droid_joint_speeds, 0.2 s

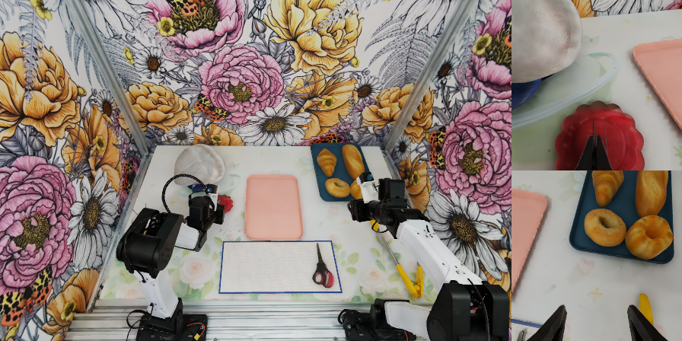R joints -2 72 47 -25 -8 -9, 339 -295 139, 66 11 -75, 17 -99 0, 59. L joints -13 106 32 45 2 1, 417 205 38, 84 -23 -49, -25 -97 1, 2. Camera -131 53 886, 65 0 -76, 0 -100 -1

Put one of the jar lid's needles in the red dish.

[0.00, 0.00, 0.00, 0.00, 0.00, 0.00, 0.36, -0.01, 0.08, 0.00, 0.06, -0.01, 0.00, 1.00]
